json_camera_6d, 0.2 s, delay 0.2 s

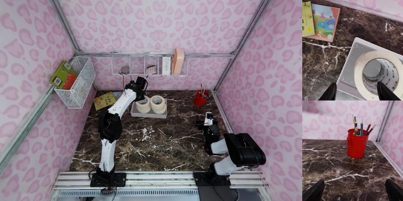R 379 122 897, 13 -65 75, 99 5 -13, 92. L -116 -16 941, -17 16 97, 94 -27 21, 63. Camera 880, 0 -64 -77
{"right": {"position": [0.379, 0.122, 0.897], "rotation": [-0.048, -0.759, -0.649, 0.990, 0.047, -0.129], "gripper": 0.092}, "left": {"position": [-0.116, -0.016, 0.941], "rotation": [-0.292, -0.951, 0.102, 0.941, -0.266, 0.210], "gripper": 0.063}}

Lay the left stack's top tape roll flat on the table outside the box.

{"right": {"position": [0.379, 0.122, 0.897], "rotation": [-0.048, -0.759, -0.649, 0.990, 0.048, -0.129], "gripper": 0.092}, "left": {"position": [-0.109, -0.011, 0.954], "rotation": [-0.296, -0.949, 0.112, 0.934, -0.262, 0.244], "gripper": 0.062}}
